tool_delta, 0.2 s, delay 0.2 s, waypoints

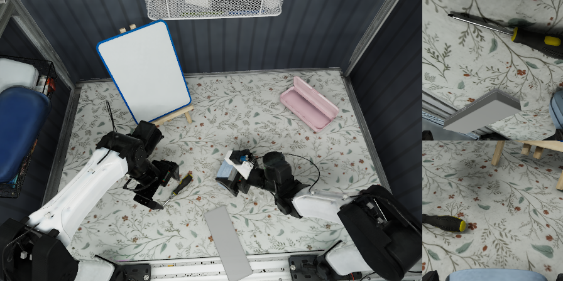R 32 748 279, -82 38 42, 45 0 89, 86. L -139 710 192, 35 92 -18, 44 1 90, 88. Camera 836, -2 89 45, 100 2 0

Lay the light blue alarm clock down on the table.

R500500500500499500497 L500500500500500500501
